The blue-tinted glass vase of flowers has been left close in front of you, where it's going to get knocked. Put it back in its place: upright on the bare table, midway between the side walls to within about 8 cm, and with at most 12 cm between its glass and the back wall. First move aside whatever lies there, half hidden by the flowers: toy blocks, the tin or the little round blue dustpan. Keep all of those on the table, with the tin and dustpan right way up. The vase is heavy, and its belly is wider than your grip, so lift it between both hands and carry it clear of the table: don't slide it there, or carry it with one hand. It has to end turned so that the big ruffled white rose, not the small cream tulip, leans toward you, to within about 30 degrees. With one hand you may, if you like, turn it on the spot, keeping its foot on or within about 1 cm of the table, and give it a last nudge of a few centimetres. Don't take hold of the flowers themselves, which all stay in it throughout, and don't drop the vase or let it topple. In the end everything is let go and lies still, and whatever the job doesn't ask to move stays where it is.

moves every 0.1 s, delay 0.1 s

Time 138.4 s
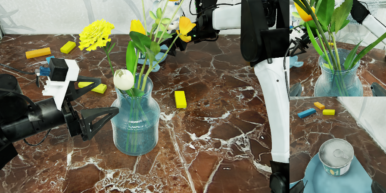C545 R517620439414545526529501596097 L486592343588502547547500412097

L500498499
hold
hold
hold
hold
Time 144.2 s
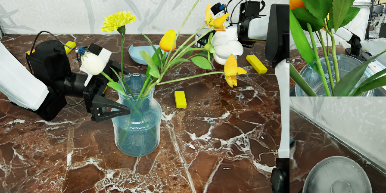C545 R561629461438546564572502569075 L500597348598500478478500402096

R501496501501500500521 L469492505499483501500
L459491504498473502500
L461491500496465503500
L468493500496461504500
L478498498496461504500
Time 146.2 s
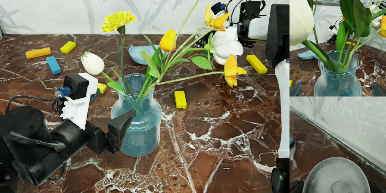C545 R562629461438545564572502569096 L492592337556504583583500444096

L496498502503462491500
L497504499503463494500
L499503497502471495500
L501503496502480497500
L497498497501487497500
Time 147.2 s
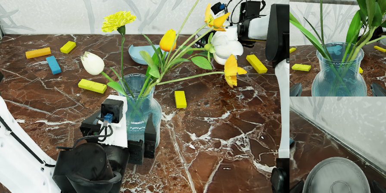C545 R562628461438545564572502569096 L497598336519500598598499481096

L498498498
L498498499
hold
hold
hold
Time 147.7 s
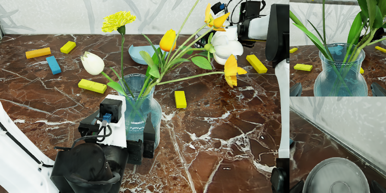C545 R562628461438545564572501569096 L496597335518501598598500482096

hold
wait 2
L505502506500498501500
L509503513500495501500
L513503525500490501500
L513506536500486502500
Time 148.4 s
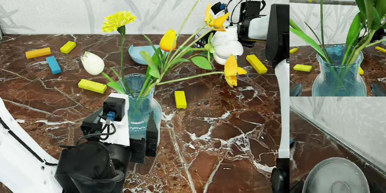C545 R562628461438545564572501569096 L499596338514500599599499486096

L509506533500487503500
L505506526500490502500
L501505514500494502500
L500506508500497502500
L499506504
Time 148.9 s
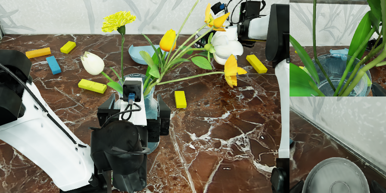C545 R562628461438545564572501569096 L501597347503500600600500497096

L500505504
L500505504
L500505504
L500504503500499500467
L500501502500499499467
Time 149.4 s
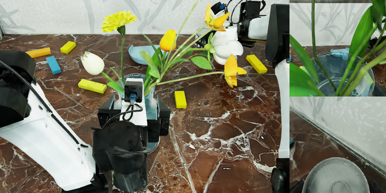C545 R562628461438545564572501569096 L501598348502500600600502498082

L501500501500500499482
L501499500500500499484
L501499500500500499484
L501499500500500499484
L506494499500508497490
L511489498501517495490
R506478496504500499500 L514489495501530495490
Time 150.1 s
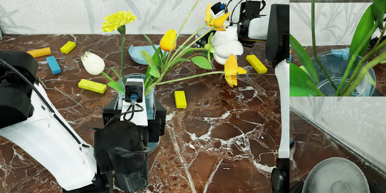C545 R562628461438545564572501569096 L501598348504501600600502496080

R512456492507499499500 L517489491501541495490
R520451476505499499500 L517490488501546496490
R527451464503499499500 L518491485501549496490
R521468450495505495500 L518492482501548496490
R511487443487510491500 L518492479501548497490
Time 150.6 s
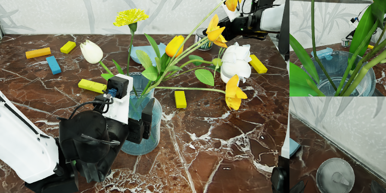C545 R570612453441543568575498566096 L501598349545502589589502455080

R484504446480517488500 L517493476501547497490
R462511454476520486500 L516493474501546497490
R442515458475520486500 L515494472500545497490
R436519457474521488500 L513494470500545497490
R445521448473523489469 L512497469499546498490
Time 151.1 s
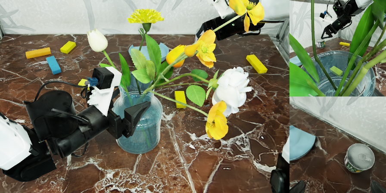C545 R551609435460565565584498554096 L501598350577502564564502423080

R454520441473525490469 L509501468498546499490
R457527438471525488482 L508501470498545499490
R456534438469525487500 L508501473497543499490
R452531457474522490500 L508500480497533499490
R450526476481519493500 L505500487497523499490
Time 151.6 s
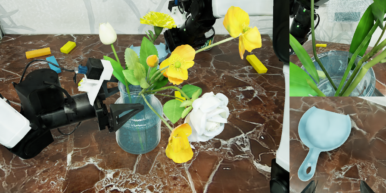C545 R524612415479585549593502537066 L501598350596502529529502404080

R468533489485513493500 L504500488497515499490
R484537494488506493500 L503500488497511499490
R501533495490504493500 L502500489496507499518
R508525497493503494500 L502500489496506499518
R508517497495502495500 L502500490497505499515
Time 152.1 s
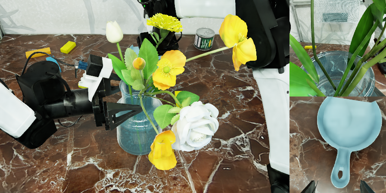C545 R512618413485590542595502530066 L502598348598501519519501402096

R506514498496502496500 L501500493498503500500
R506514498496501496500 L501500495
R506514498497501496500 L500499496
R505514498497501496500 L497496504501492499500
R505511498497501497500 L494492511502483498500
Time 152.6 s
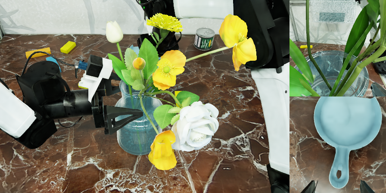C545 R513620413487590541596501529066 L502598347599502517517498401096

R503507498 L490492513502472498500
R502502499 L487492515502463498500
R500498501 L486494514502460498500
R500497502 L485496516501459499500
R500497502 L487500516500462500500
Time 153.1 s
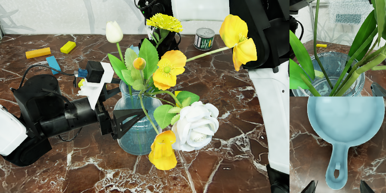C545 R513623412489592538596499529066 L502597347589501547547499412096

R500498501 L489503514500464501500
R500498501 L493505509500474502500
L496506504500482502500
L496505505500489502500
L496502505501492501500
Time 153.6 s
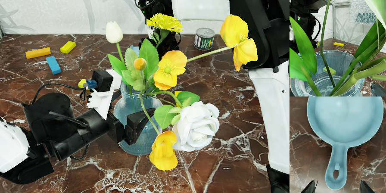C545 R514622412489592538596499528066 L502599346575502567567499425097

L496499506501495501500
L497498505502496500500
L498498504502497500467
L498498503502497500467
L499498502502498500481
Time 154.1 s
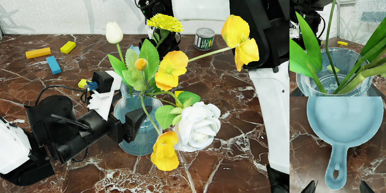C545 R514622412489592538596499528066 L501599347572502569569499428079

L500498501501500500486
L500498501501500500486
L500498500501500500485
L501498500
L501498500
L500498500
L500498500
L500498500
L500498501
L500498500
L500498500
L501498500
L500498500
L500498500
L500498500
hold
R500507507 L500498500501500500514
R501514514501500501500 L500498500501500500514
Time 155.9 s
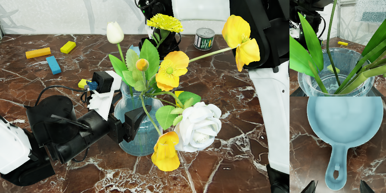C545 R514622412489592539596499528066 L501599347572502570570500428080

R499523522 L500498500501500500512
R496536527
R495541521 L501503500
R496539513497498498500 L503504501497501499500
R498527505497498498500 L504503502497501499500
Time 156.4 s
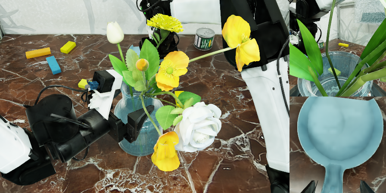C545 R513630421488591540597501526066 L502597348572500570570502428092

R498516503 L505504503497502500500
R498511502 L505506503497502500500
R499512500 L505509504496502501500
R499513499498498498500 L503511504496501501500
R499512500498498498500 L502511502496501501500
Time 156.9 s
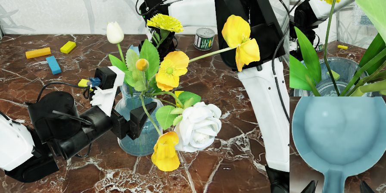C545 R513631422488591541597501526066 L503596349572499569569502428092

R500512499498498498460 L501511501496501501500
R500510498498499498460 L500510501496501501500
R501506498499499499463 L500509501496501501500
R501504498499500499479 L500509501496500501500
R500504498499500499480 L500509501496500501500
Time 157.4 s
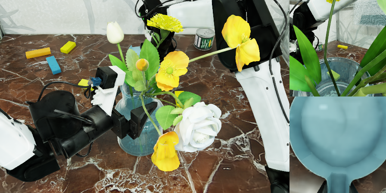C545 R513633422489591540596500527031 L503596349573499569569501427092

R500504498499500500480 L501509500497500501500
R500482498501499501490 L500507500
R500460499503498502490 L500504500
R518453493504496502490
R535446488505494502490
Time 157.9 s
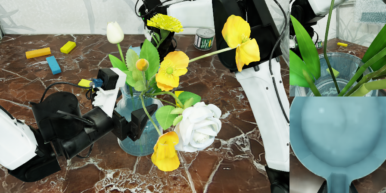C545 R513632421488592538596500529031 L504598349573502569569500427092

R557446483506494502490
R568449483508494502490
R571460481508493502490
R569471478507492502490
R567480478506493501490
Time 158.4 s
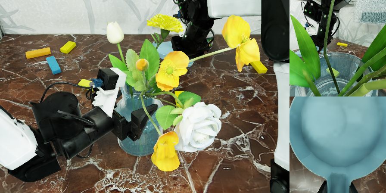C545 R542621412488592538595499532031 L504598349573502569569500427092

R567485480507494501490
R567490488508498501490
R568493494508501501490
R553506501506502501490
R539518503504503501490
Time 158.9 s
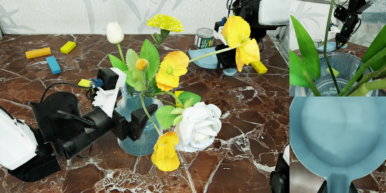C545 R573625406490592538596499528031 L504598349573502569569500427092

R518519501503500501490
R504521498500499502490
R497513497
R496502500
R496498500
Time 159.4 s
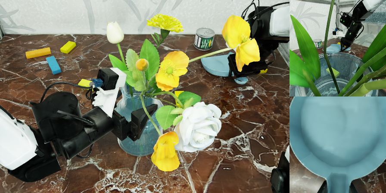C545 R578632406490592538596500527031 L504598349573502569569500427092

R496498499
R496498499502499501535
R496498499502499501535
R498497499501499501527
R499496500
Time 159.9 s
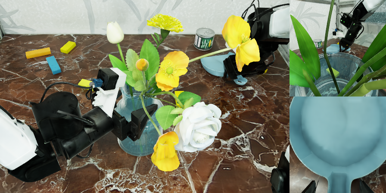C545 R578633406489592538596500527065 L504598349573502569569500427092

R499495500
R499495500
R500495500
R500495500
R500496500
R500496500
R501498500
